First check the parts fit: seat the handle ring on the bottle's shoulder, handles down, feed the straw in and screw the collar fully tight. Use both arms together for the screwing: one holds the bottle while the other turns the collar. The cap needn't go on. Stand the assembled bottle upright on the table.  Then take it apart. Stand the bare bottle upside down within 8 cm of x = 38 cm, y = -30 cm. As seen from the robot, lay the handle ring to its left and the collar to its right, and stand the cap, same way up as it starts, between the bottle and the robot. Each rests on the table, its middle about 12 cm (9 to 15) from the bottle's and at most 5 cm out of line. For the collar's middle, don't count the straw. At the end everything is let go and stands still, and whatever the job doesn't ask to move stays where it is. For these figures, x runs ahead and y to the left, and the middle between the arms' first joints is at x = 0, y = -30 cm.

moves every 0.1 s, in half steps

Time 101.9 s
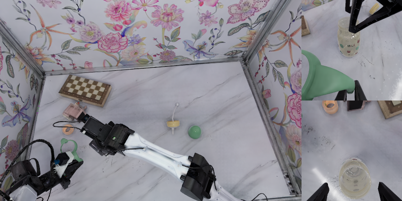C561 R451695315462587531562498579071 L430701293562548562570500429010

R487548513
R489542511
R489534509496500500494
R489532509496502500494
R491534509496502500489
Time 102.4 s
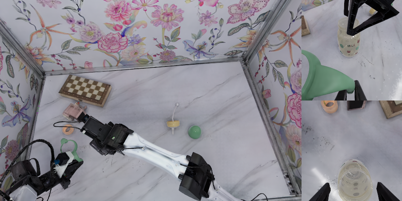C561 R450697316462587531561498579065 L430701293562548562570500429010

R493532507496502500489
R498522506496500500489
R498508502498500500489
R498502500498500500489
R498500498500500500489
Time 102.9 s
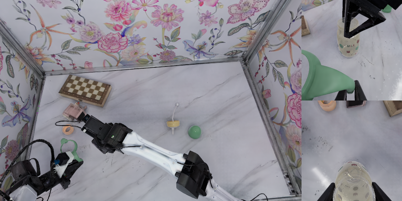C561 R449701317462588530561500579050 L430701293562548562570500429010

R500490498500500500489
R502484496500500500489
R508462499500500504494
R512442499499502510494
R534434503493506517494
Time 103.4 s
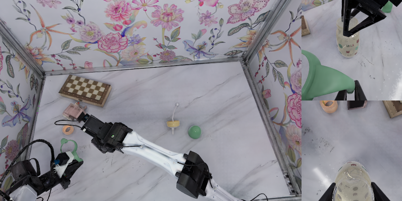C561 R449700317461588529561501579049 L430701293562548562570500429010

R554422507488508527504
R571414512479514536500
R571408520476516548500
R565416519474516552500 L506502502496500504500
R561430511472514552500 L509502507491500507500
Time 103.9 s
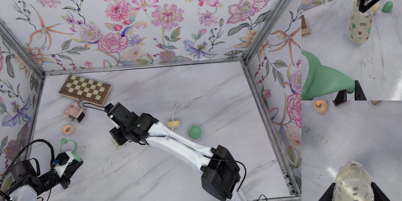C561 R467694321451585519568524569049 L430701293562549561570500429010

R558436507472512552500 L519502514482500519500
R556436503469512554500 L528504520476500526500
R558432503471512554500 L530504529469496534500
R560428503471510554500 L525508534465490539500
R560428503471510554500 L521512536460486541500
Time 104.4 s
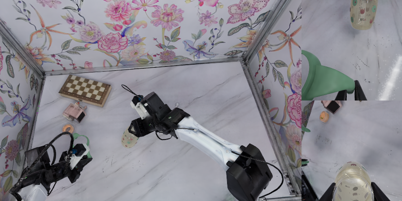C561 R483691324433574509567554551049 L440700297556567548564501423010

R560430501471508554500 L517514536460484543500
R562434499472508552500 L513516535460482545500
R565436495470508552500 L514522529458482545500
R565436495472508550500 L514522525458482547500
R567434494472506550500 L514520523460482547500
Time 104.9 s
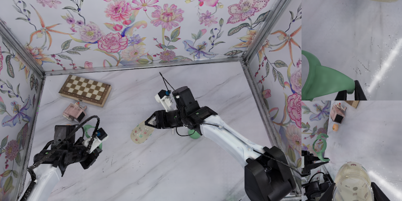C561 R498687328418556505555578528049 L448700305536588531564501423010

R567434494472506550500 L520524524460484547500
R569436494472506550500 L526528522462486547500
R561440491474504548500 L536540521466486543500
R555442489478502544500 L541548517471488538500
R543442486483500539500 L539550515477488532500
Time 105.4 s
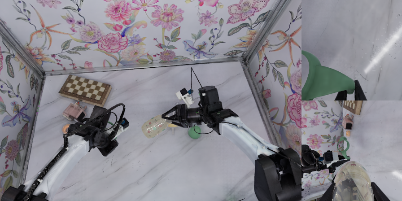C561 R513684332407536506536593505049 L460706311515598513565500424010

R541444485485498535500 L539552515480488528500
R539446487487498533500 L539550517484490527500
R537450485490498529500 L537548517486492523500
R528456482492498523500 L523538510490494519500
R518458481496496520500 L510538505491494515500
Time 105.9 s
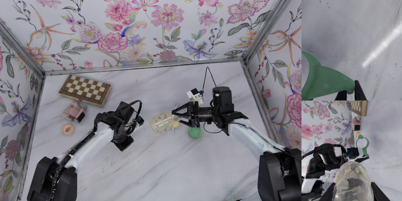C561 R521681333403523507522597492049 L470714315505600504567500425010

R514460481498496518500 L504536502493494515500
R514462481501496514500 L504538502493496513500
R512466481501496512500 L504536500495498514500
R507466483503496510500 L500528498495498512500
R504470480505496508500 L496526500499498510500
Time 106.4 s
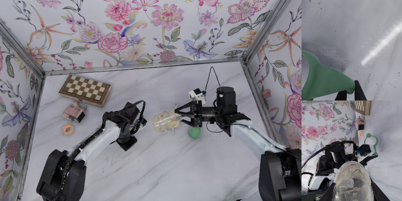C561 R523679334402518507517598489049 L472718316501600501568500426010

R504472480505496506500 L494526499499498508500
R502472480505496506500 L494530499499498508500
R502472482507496507500 L492532497499498508500
R502472482508496505500 L491534493497500508500
R501476484506496504500 L491534491497500508500
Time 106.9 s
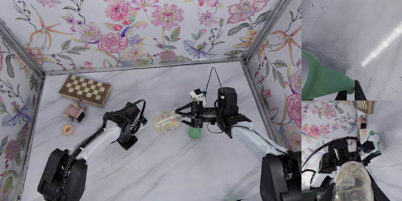C561 R523677332401516506515598490049 L472719317502600503568501427010

R501486492 L489532491495500510500
R500498496 L489530491495500510500
R500506498 L489528489495500510500
R500506500 L491524491497500508500
R500506500 L491522491497500508500
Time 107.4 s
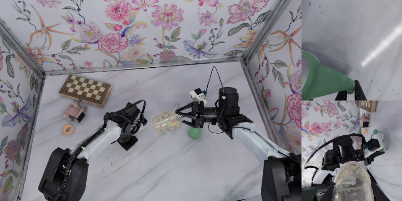C561 R523675331401515505514599492049 L472720317502600502568501427010

L489522491497500508500
L491520489495500508500
L493516491498500506500
L496508496
hold
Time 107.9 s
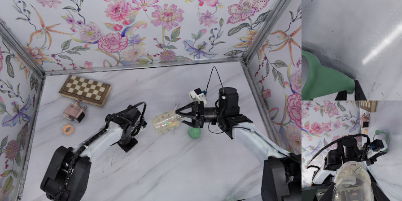C561 R523675331401515505514599492049 L471723316498600501568502427010

hold
L502496502
L500496502
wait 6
L502498500500500500521
L502498500500500500521
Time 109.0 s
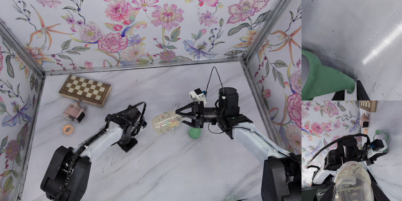C561 R523675331401515505514599492049 L471723316498600501568502427023

L502498500500500500515
hold
L500488502
L500480500
L502454500
L504430500502500498500
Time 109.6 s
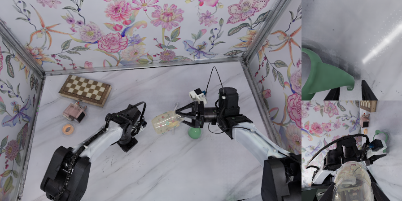C561 R523675331401515505514599492049 L471722316497600500568502427030

L510414501509502489511
L512408497514504481511
L518420496520506472521
L525438494523508462516
L529458492526512458525
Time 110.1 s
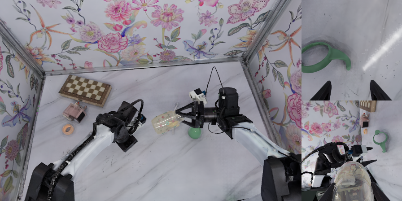C561 R523676331401515505514599491049 L473708315509599511567502426059

L534464503530512454517
L541460513534512451523
L546454520539514447515
L548448522541514445515
L548446522543514445507
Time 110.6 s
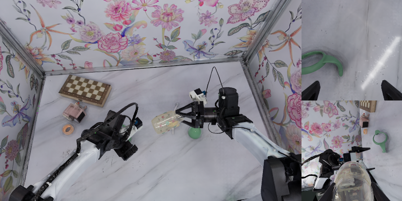C561 R523676331401515505514599491049 L477704313534591525564497423090

L548442522543514445500
L550438524545514446500
L550436524545514444500
L550432522547514444500
L548428522547514444500
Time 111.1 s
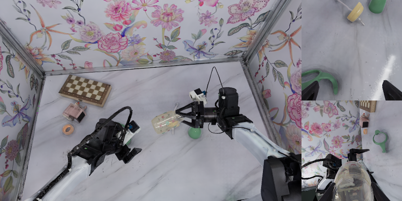C561 R523676331401515505514599491049 L482700313558572538559495419092

L546422522547514444500
L546416522549514442500
L544414520549514442500
L543410516551514442500
L541406513553514442500
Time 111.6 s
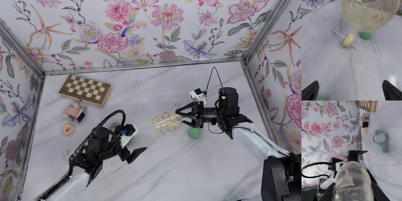C561 R523676331401515505514599491049 L488694314577544547554495416092

L539410513551514444500
L533420509547514448500
L528426506542512457500
L522426500539510461500
L520428498537510465500
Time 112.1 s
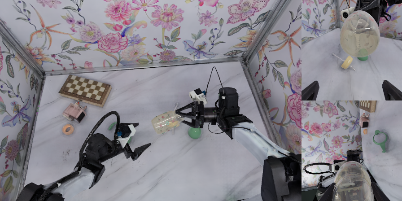C561 R523676331401515505514599491049 L493687317586516549550498414092

L516438495535510469500
L515448493530508472500
L513452489528508474500
L513454485526508476500
L509460487522508482500
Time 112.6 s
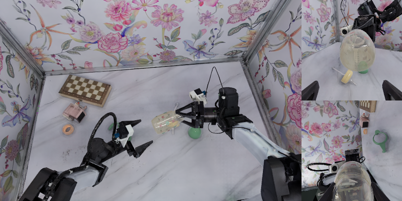C561 R523676331401515505514599491049 L495682318587499548548501413092

L505466486517506487500
L503472486515506491500
L503480488512504495500
L503486488510504495500
L503490488508504497500
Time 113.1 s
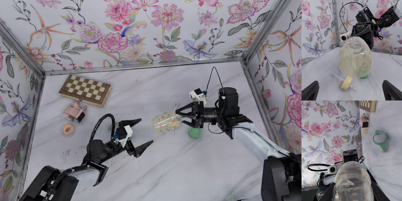C561 R523676331401515505514599491049 L495679317588493547548503412092

L503492490506504497500
L501496492
L500498496
hold
hold
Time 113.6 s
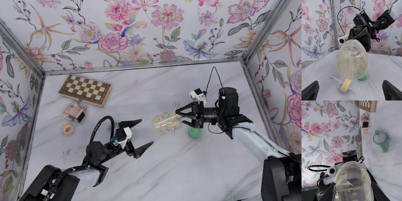C561 R523676331401515505514599491049 L495678316589491546546505411092

hold
hold
R500500500500500500490 L508502505
L515502507500502498500
L533500517502504496500
L546490528505504492500
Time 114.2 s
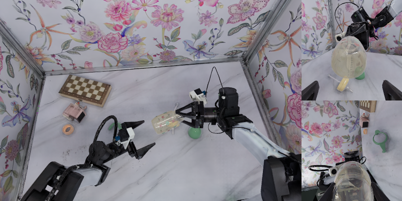C561 R523676331401515505514599491049 L499681316590492543544503410092

L555476537509502493500
L557470539509498493500
L551472538506494495500
L543480538502492496500
L529490535498492498500
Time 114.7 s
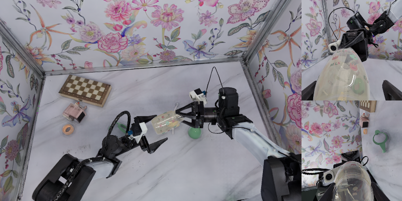C561 R523676331401515505514599491049 L510677320591486539540506409092

L517496532498492500500
L506500525498492502500
L502500520498492502500
L503498516500494502493
L503496516500494500493
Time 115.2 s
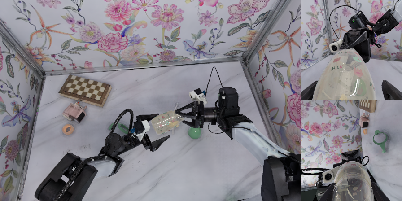C561 R523676331401515505514599491049 L511677322590487541541505409088

L501494516500494500486
L501494516500494500486
L501496512500496500486
L501496506500498500486
L502498502502500500486
